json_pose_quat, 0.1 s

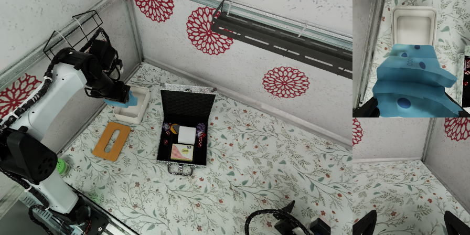R 358 -346 116, 92 -32 -22, -31 -95 7, 93. L 398 400 190, 25 8 -96, 29 -96 0, 79. Camera 154 -3 764, 42 24 -87, 49 -87 -1
{"right": {"position": [0.358, -0.346, 0.116], "rotation": [0.128, 0.774, -0.102, 0.611], "gripper": 0.093}, "left": {"position": [0.398, 0.400, 0.190], "rotation": [0.021, -0.981, -0.143, -0.132], "gripper": 0.079}}

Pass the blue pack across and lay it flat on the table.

{"right": {"position": [0.347, -0.330, 0.102], "rotation": [0.098, 0.806, -0.104, 0.575]}, "left": {"position": [0.398, 0.400, 0.188], "rotation": [0.021, -0.981, -0.142, -0.130], "gripper": 0.074}}
